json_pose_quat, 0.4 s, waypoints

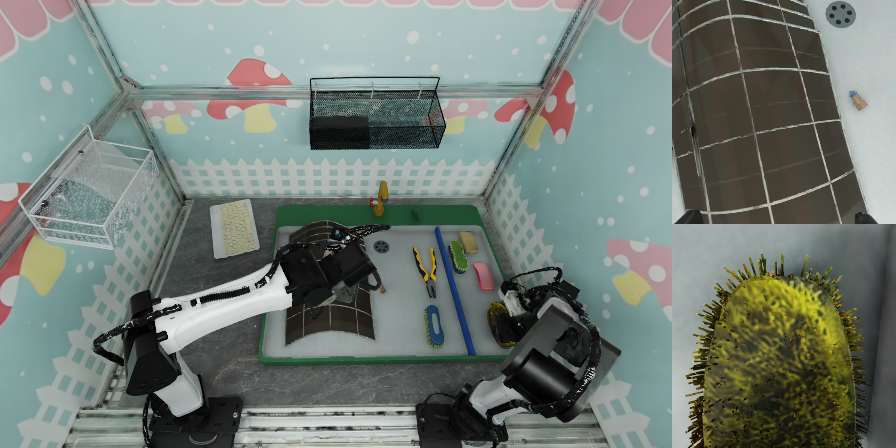R 212 -466 39, 25 1 -97, 5 -100 0, 48. L 251 -5 224, 58 -12 -81, -20 -98 0, 72. Camera -126 -7 878, 64 0 -77, 2 -100 2
{"right": {"position": [0.212, -0.466, 0.039], "rotation": [0.004, -0.992, -0.024, -0.126], "gripper": 0.048}, "left": {"position": [0.251, -0.005, 0.224], "rotation": [0.030, 0.946, -0.097, 0.309], "gripper": 0.072}}

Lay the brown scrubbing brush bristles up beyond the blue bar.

{"right": {"position": [0.211, -0.465, 0.039], "gripper": 0.068}}
